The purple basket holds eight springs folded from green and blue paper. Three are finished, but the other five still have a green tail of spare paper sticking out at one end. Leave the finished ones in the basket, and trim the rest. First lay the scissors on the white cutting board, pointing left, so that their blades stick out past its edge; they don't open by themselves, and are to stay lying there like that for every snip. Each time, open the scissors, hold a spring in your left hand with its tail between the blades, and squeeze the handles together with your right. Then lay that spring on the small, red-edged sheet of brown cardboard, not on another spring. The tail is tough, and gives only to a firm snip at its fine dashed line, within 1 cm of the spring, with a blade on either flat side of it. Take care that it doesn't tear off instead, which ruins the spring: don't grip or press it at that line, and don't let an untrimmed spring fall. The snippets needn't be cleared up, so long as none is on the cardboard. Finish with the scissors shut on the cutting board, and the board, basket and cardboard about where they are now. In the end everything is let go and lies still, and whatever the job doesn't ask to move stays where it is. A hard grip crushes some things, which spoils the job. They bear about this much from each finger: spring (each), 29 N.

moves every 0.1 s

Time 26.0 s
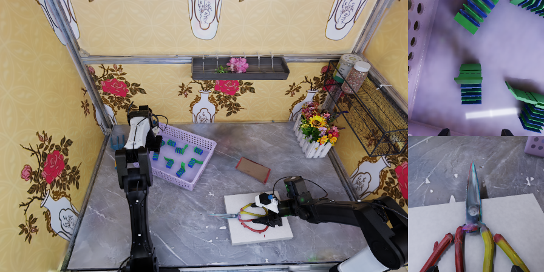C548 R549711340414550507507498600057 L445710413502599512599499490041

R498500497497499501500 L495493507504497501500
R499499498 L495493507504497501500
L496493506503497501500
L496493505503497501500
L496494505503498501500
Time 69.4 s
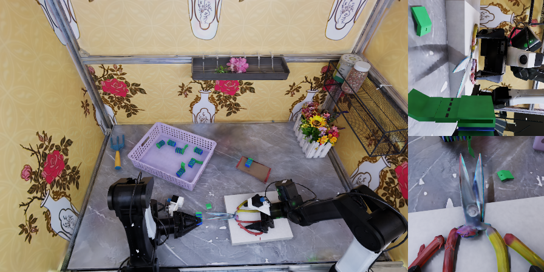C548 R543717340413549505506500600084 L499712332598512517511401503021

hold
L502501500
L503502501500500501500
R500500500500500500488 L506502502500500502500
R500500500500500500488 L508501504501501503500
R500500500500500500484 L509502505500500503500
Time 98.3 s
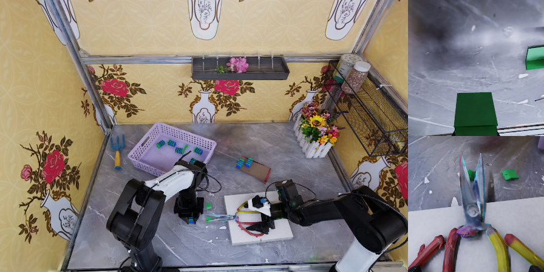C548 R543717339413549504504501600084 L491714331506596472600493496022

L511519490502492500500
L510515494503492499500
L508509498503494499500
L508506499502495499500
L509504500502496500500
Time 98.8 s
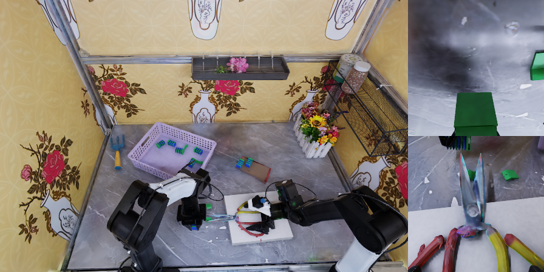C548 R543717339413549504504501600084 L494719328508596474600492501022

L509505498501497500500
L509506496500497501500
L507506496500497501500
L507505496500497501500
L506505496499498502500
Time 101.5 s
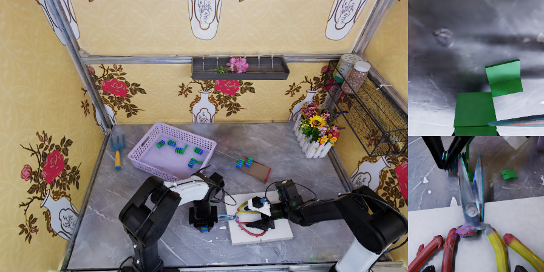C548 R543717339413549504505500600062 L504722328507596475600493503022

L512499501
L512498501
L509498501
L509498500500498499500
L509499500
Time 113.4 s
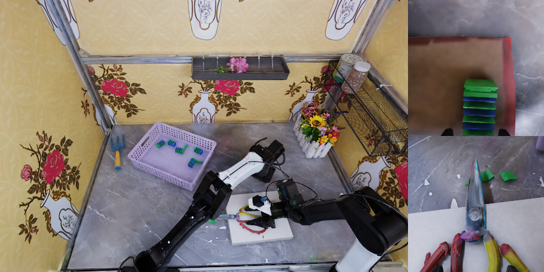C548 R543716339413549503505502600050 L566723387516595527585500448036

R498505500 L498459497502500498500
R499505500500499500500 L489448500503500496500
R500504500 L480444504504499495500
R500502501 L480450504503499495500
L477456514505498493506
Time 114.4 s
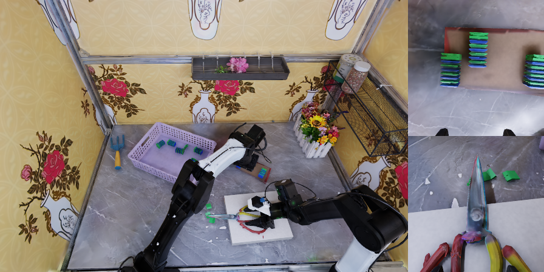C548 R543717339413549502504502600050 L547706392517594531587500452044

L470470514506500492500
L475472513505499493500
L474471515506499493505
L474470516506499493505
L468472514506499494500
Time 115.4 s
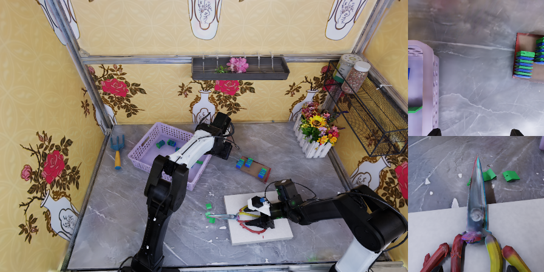C548 R543717339413549502503501600050 L519696402520590538591497458055

L472477513507499494505
L472481513507500495505
L466484513507499495500
L473484513507499495500
L473487513508499495500
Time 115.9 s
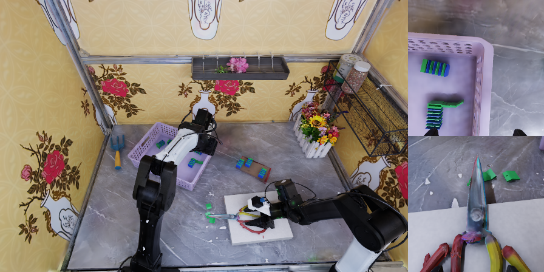C548 R543717339413549502503501600050 L504695406520588543593497463060

L474490514509500495500
L469494515509499495500
L474491514508499495500
L474492516509499496500
L475493516510500496500
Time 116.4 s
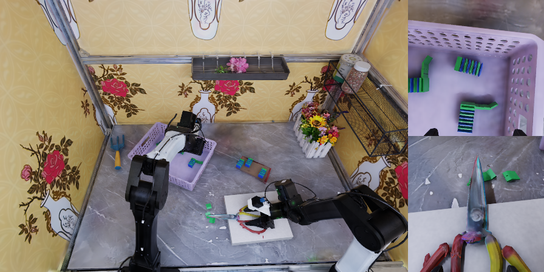C548 R543717339413549502503501600050 L493699410519587546594497466060

L471497517511500496500
L475495515510500496500
L475494517511499497500
L477493518511500497500
L476495517511500497500
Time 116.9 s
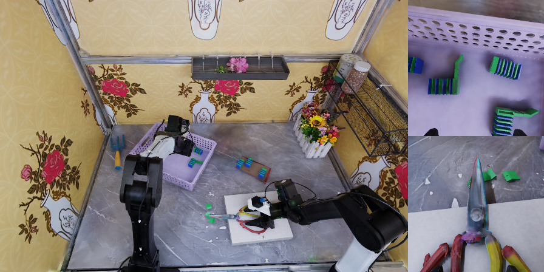C548 R543717339413549502503501600050 L479704414518583552595499470060

L475497516509500497500
L486495512508501497500
L493498512507502497500
L497502510505502497500
L496506510504502498500
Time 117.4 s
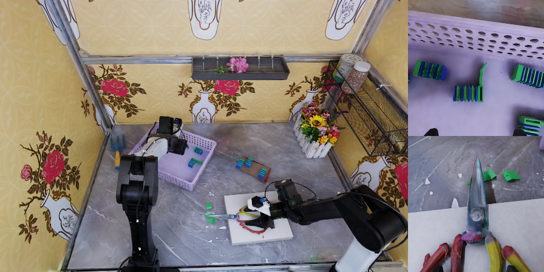C548 R543717339413549502503501600050 L473704418517580558596501471060

L494509509503501498500
L494511508502501498500
L496510506502501498500
L498509506502501498500
L500510506502501497500
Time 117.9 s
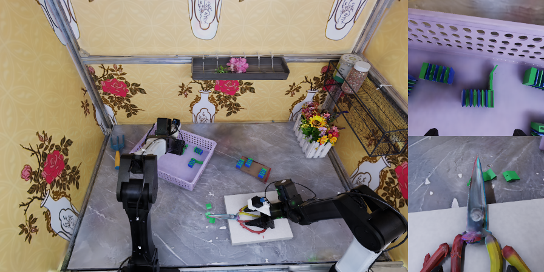C548 R543717339413549502503501600050 L471706419517579559596501471060

L501510506502501497500
L501508504501501497500
L501506503
L501503503
L501502503
L501503503
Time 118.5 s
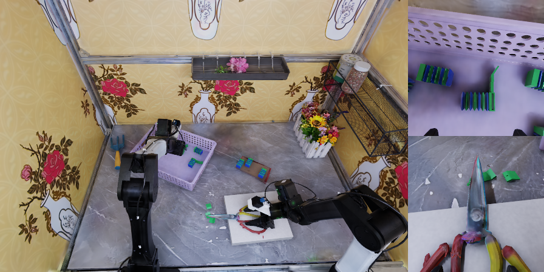C548 R543717339413549502503501600050 L471708420517579559596501471060

L501503503
L501502502
hold
hold
hold
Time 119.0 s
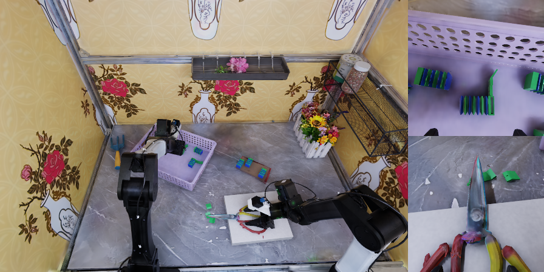C548 R543717339413549502503501600050 L471709421519578560595500470060

hold
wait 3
R500501500500501499505 L500506503
R500501500501500499505 L501511505
R501501500501501499513 L503519509500501500500
R501501501501501499511 L504522512
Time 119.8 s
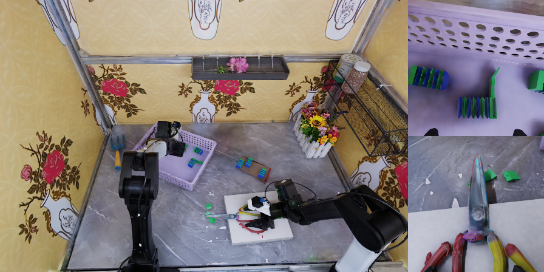C548 R543717339413549502503501600059 L471712422519578559595499470060

R501501501500501499506 L504517513
R501500500500501500512 L505510514
R501500500500500500512 L505502515504501500500
R500500499500500500506 L506497516505501500500
L506497515505501500500
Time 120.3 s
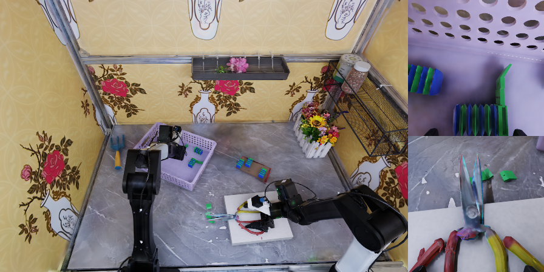C548 R543717340413549504504500600076 L471722423519580557595498470060

R500500498499500500508 L506498514504501500500
R500500498500500500508 L505499513503501500500
R500500498 L505499512503501500500
R500500497 L505497511503501500500
R500500497 L505496510503501500500
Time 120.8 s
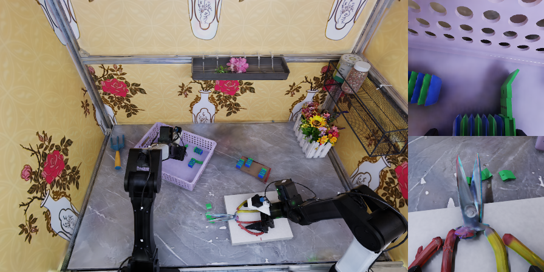C548 R543717340413549504505500600083 L471725425519579558595499470060

R500500498 L505494509503501500500
R500500498 L505493509503501500500
R500500498 L505493508
R500500498 L505493508
L505493507
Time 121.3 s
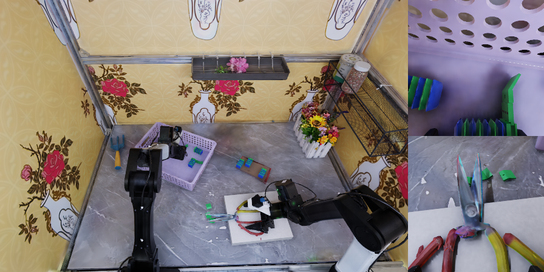C548 R543717340413549504505500600083 L471724426519579559595499470060

L504494506
L503497503
L502499501
hold
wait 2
L500500500500500500495
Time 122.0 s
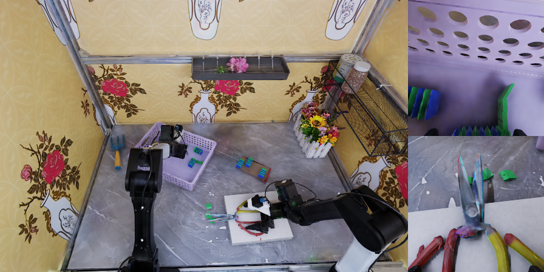C548 R543717339413549504505500600083 L472723427520578560595499469060

L500500500500500500495
L500500500500500500493
L500500500500500500493
L500500500500500500493
L500500500500500500493
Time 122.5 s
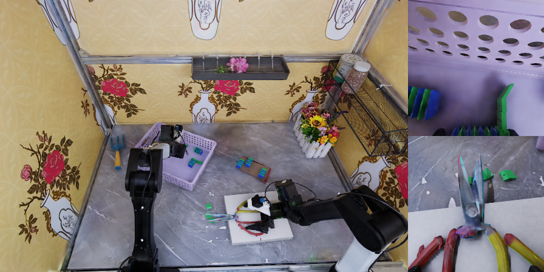C548 R543717339413549504505500600083 L472723427520578560595499469048

L500500500500500500493
L500500500500500500493
L500500500500500500493
L500500500500500500493
L500500500500500500493
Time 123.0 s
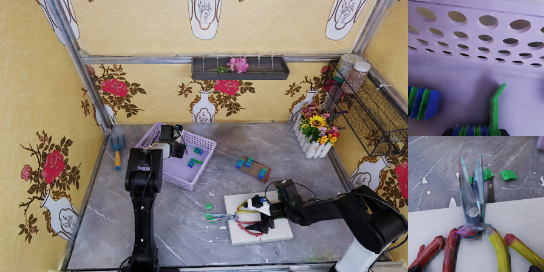C548 R543717339413549504505500600083 L473723427520578560595499469036

L500500500500500500493
L500500500500500500493
L499500500500500500493
L499500500500500500495
L500500500500500500495
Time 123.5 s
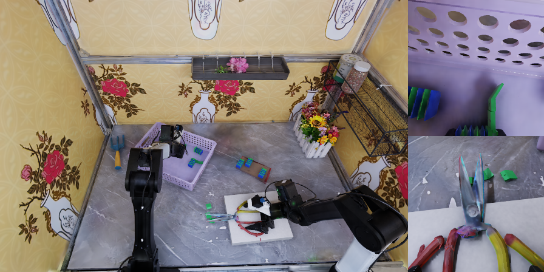C548 R543717339413549504505500600083 L473723427520578560595499469031

L500500500500500500506
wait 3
L499494499
L499488498
L498475495
L497462492
L498452485498497499500
L501443481497495497500
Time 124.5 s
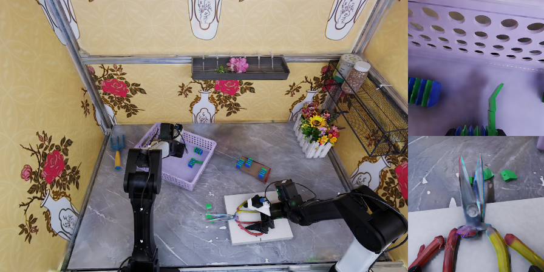C548 R543717339413549504505500600083 L472718425520579557595498470031

L503446474493489493500
L504455466489485490500
L506465458484482489500
L507471454482480488500
L506473452481479488500
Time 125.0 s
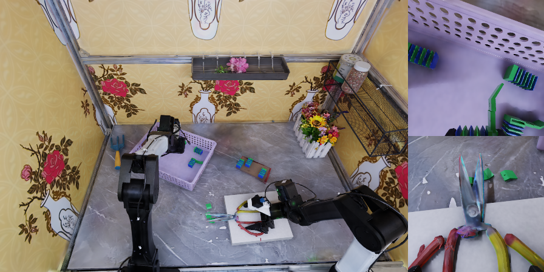C548 R543717339413549504505500600083 L475705415521584550598484486031

L506471452481478487500
L505470452481478487500
L506469452481478487500
L507468452482479487500
L508468451481479487500
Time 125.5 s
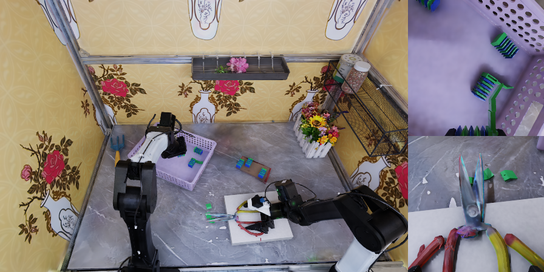C548 R543717339413549504505500600083 L478696401523590537594470515031

L508471449481479487500
L508474449481479487500
L508479448481479486500
L508484447480479486500
L508489445479479487500
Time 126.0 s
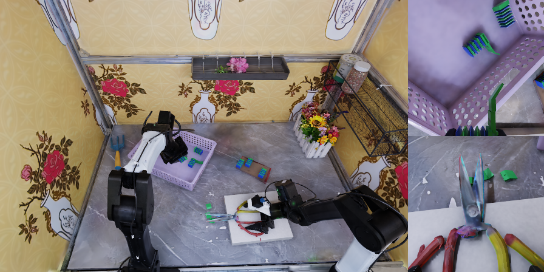C548 R543717339413549504505500600083 L481688388530591527581460542031

L509493444478479487500
L509494444478479487500
L509493445478479487500
L509494445478479487500
L509495446478479486500
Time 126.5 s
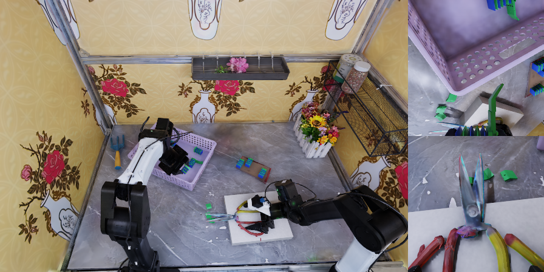C548 R543717339413549504505500600083 L485687373540590516562460568031

L510501445478479486500
L510505446478480486500
L509515449479480487500
L509521453480481487500
L507518465485484490500
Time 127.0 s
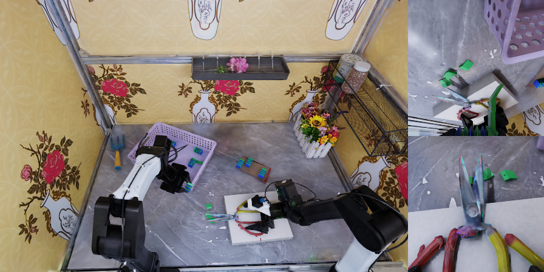C548 R543717339413549504505500600083 L488693355551586505539471587031

L507519469487485490500
L508521471488485490500
L507520471488486491500
L507521470487486491500
L508521471488485490500
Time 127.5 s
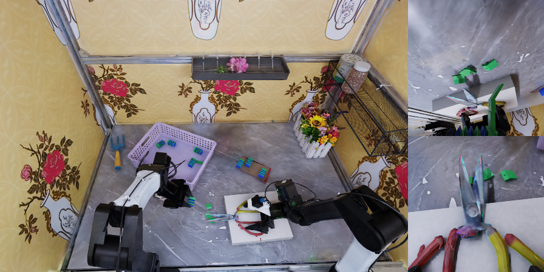C548 R543717339413549504505500600083 L491703346559581503522481596031

L507520471488486491500
L507518474489487491500
L507514480491489492500
L507512481492490493500
L506510483492491494500
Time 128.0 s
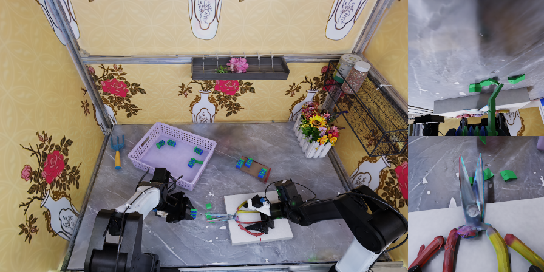C548 R543717339413549504505500600083 L493711339565576503508489599031

L505506485493493495500
L506504486494495496500
L508503487495497497500
L509503486495498497500
L508503487494498497500
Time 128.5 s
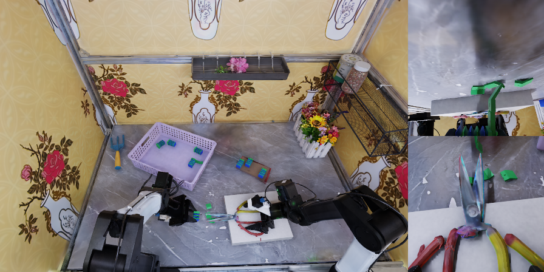C548 R543717339413549504505500600083 L495713338567574504504491600031

L507503487494498498500
L507502488495498499500
L504502487494499499500
L501502488494498499500
L499502488494498500500
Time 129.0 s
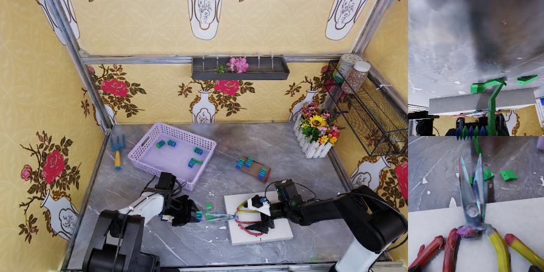C548 R543717339413549504505500600083 L498713338568573504504491600031

L499502488494499500500
L499502487495499500500
L499502487495499500500
L499502488495499500500
L499501491496499500500
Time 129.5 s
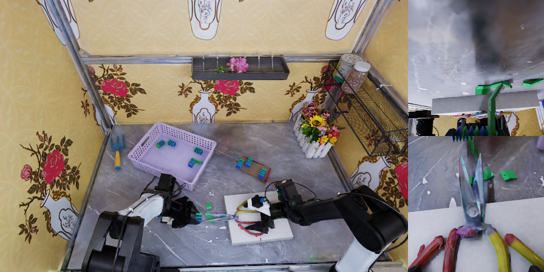C548 R543717339413549504505500600083 L497714336568573503503494600031

L500500494
L500500496
L500500498
hold
hold
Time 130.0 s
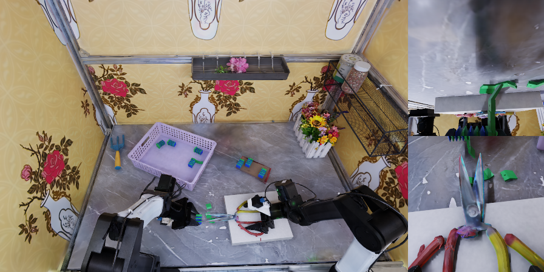C548 R543717339413549504505500600083 L497714335568573502502495600031

hold
L502501501
L504501502499501500500
R500500500500500500489 L509502502
R500500500500500500489 L513502504498501500500
R500500501500500500485 L515501507499501500500
R500500501500500500491 L515499510499500500500
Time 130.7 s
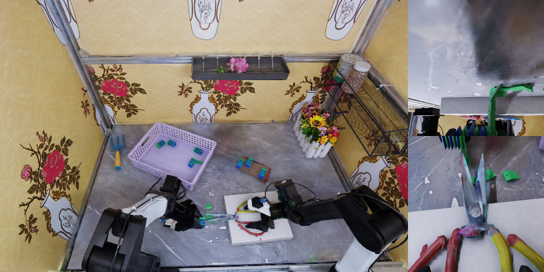C548 R543717339413549503503500600067 L501715332568573496505501600031

R500500502500501500495 L512497512
R500500502 L511496513502499500500
R500500502 L511497512502500500500
R500500502 L511498511
R500500502 L510498511
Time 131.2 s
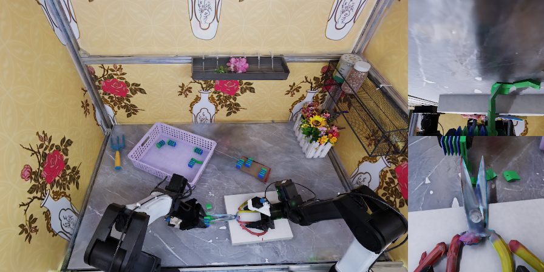C548 R543717339413549503503500600065 L505715333568573494506502600031

R500500502 L508499510
L507499510502499500500
L505500511
L504500511
L503499510
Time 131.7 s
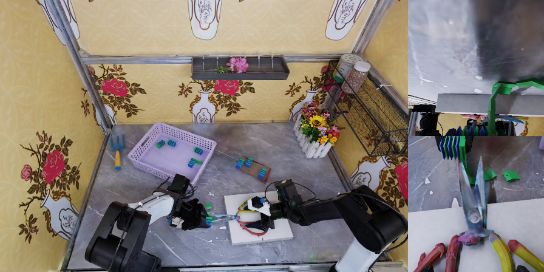C548 R543717339413549503504501600064 L507715333569572493506503600031

L503498510
L502498510
L502498510
L502498509
L501499507
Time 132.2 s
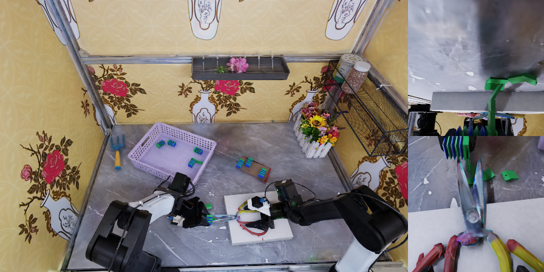C548 R543717339413549503504501600064 L507714334569572495506502600031

L500500503
L499501501
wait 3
L500501499
L501501499
L502501498
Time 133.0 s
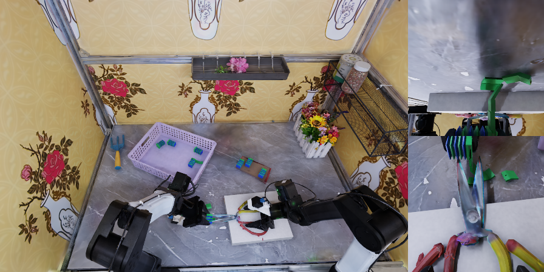C548 R543717339413549503504501600064 L507714335568573496506500600031

L504501497
L503502497
L502502497
L500502497
L500502497
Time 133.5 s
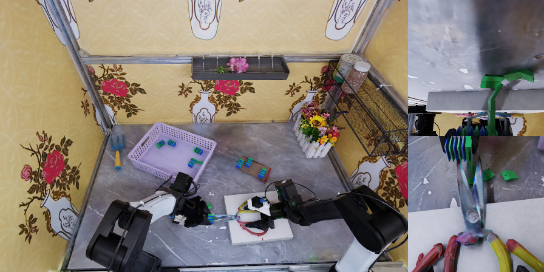C548 R543717339413549503504500600064 L509714335569573496506500600031

L499503497
L499502497
L499503497
L499502497
L499501498
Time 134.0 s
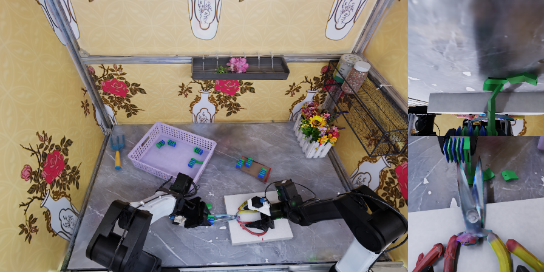C548 R543717339413549503504500600064 L509715335568573496506501600031

hold
hold
hold
R501500500499500500466
R501500500499500500466
R500500500500499500483
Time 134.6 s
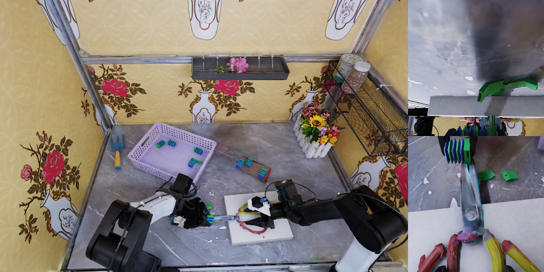C548 R543717339413549503504500600044 L508716334567574496504502600031

R500500500500500500487 L502497500
R500500500499500500488 L503497501
R500500501500500500492 L503497500
R500500501500500500492 L503497500
R499500500500500500492 L502498500
